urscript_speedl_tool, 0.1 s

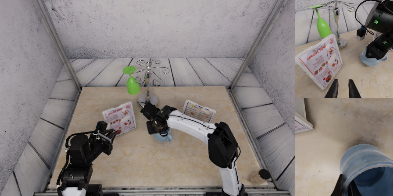R 46 795 464, -8 94 32, 97 0 23, 8. L -153 661 368, 48 29 83, 87 -1 -50, 15. Camera 903, 0 75 66, 100 0 0

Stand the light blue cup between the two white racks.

speedl(in_tool([0.085, -0.015, 0.033, 0.00, 0.00, 0.00]), a=5) # right
rq_move(255) # right
speedl(in_tool([0.000, 0.000, 0.000, 0.00, 0.00, 0.00]), a=5) # left
rq_move(212) # left
